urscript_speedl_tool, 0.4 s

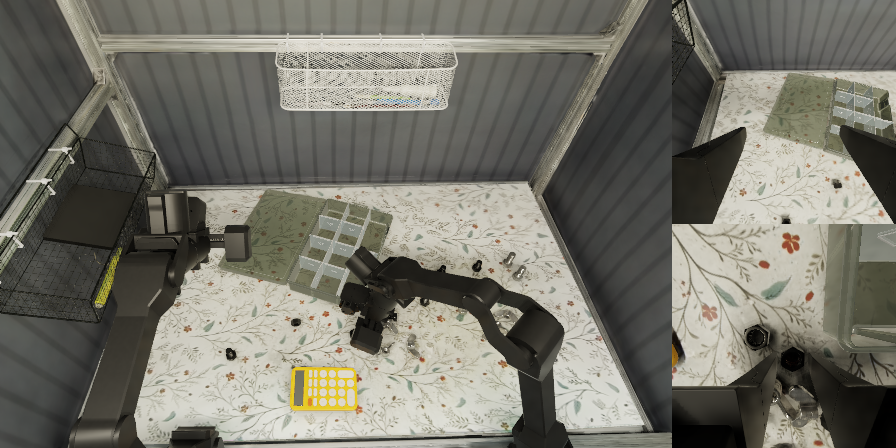R 72 869 411, -20 98 7, 32 0 95, 29. L -242 595 459, 0 65 76, 100 -1 1, 86. Camera 887, 0 77 63, 100 0 0

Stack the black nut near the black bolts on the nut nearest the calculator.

speedl(in_tool([0.000, 0.000, 0.003, 0.01, -0.02, 0.00]), a=5) # right
rq_move(211) # right
speedl(in_tool([0.000, 0.000, 0.000, 0.00, 0.00, 0.00]), a=5) # left
rq_move(0) # left
